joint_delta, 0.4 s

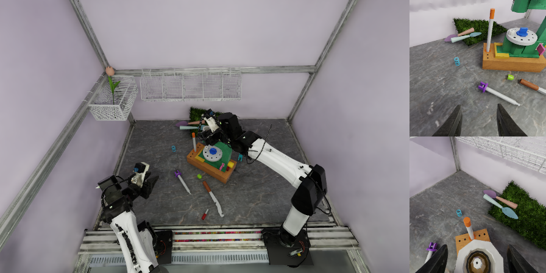R joints 42 101 94 -21 -1 -1, 408 44 287, 65 58 -49, 66 -75 0, 66. L joints 31 36 33 -44 56 41, 222 287 200, 78 -46 -42, -50 -87 1, 38. Camera -113 59 888, 63 -1 -78, -2 -100 0

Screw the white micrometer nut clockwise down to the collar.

R452490509500326411501 L500500500500500500501
